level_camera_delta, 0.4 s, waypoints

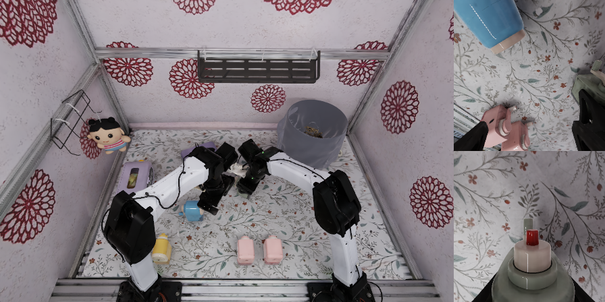R 72 811 503, -26 95 16, 49 -2 87, 57. L -25 733 393, 14 99 3, 47 -9 88, 88. Camera 879, 0 76 65, 100 0 0

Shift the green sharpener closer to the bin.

R495498493498498503490 L500500500500500500500
